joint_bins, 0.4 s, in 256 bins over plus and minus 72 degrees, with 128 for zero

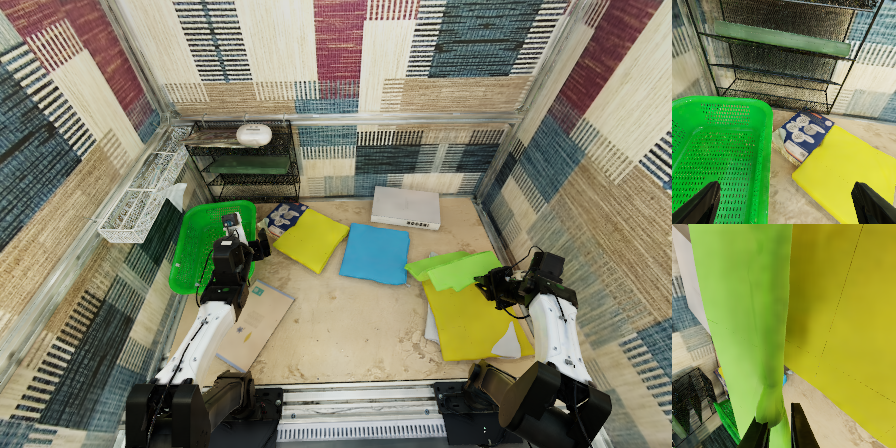R joints -31 62 46 -46 -33 51, 261 -357 153, 61 25 -75, -74 -18 -65, 16. L joints -2 63 40 8 -6 -7, 387 305 246, 96 7 -28, 10 -99 9, 91. Camera -112 60 890, 63 -1 -77, -3 -100 -1

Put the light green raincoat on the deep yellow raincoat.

77 129 122 93 118 61 0 128 128 128 128 128 128 255
